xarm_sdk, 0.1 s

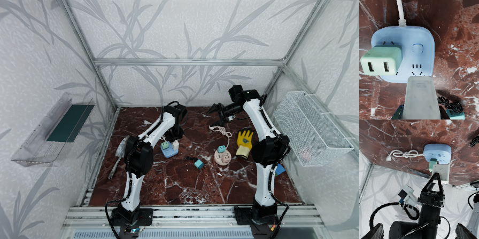R 424 -98 242, 0 77 -64, -96 -17 -21, 73. L 359 102 121, -2 0 -100, 45 -89 -1, 30. Camera -80 77 864, 63 -1 -78, -1 -100 1
right.set_servo_cartesian([423.7, -98.1, 242.2, -161.9, 48.1, -66.3])
right.set_gripper_position(666)
left.set_servo_cartesian([358.9, 101.7, 120.6, -179.4, 0.7, 26.9])
left.set_gripper_position(273)

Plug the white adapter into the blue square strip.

right.set_servo_cartesian([423.7, -98.1, 242.2, -162.1, 48.0, -66.5])
right.set_gripper_position(671)
left.set_servo_cartesian([360.2, 105.5, 116.2, -180.2, 1.3, 26.8])
left.set_gripper_position(148)
